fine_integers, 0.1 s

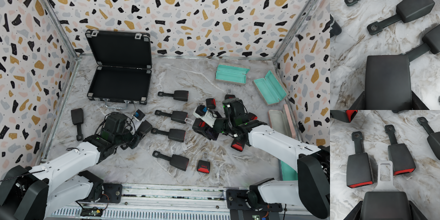R 274 -97 82, 31 67 -67, 92 -40 3, 51. L 244 153 60, 55 -45 -70, -63 -78 1, 48. Camera -94 32 823, 51 2 -86, 5 -100 0
27356,-9674,8205,-21182,-14010,-9600,5124,24416,15297,5977,25240,-8897,10511,4843

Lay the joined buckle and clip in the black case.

25885,-8662,8127,-18582,-15873,-8447,1046,23909,12170,8076,22364,-11769,10553,568
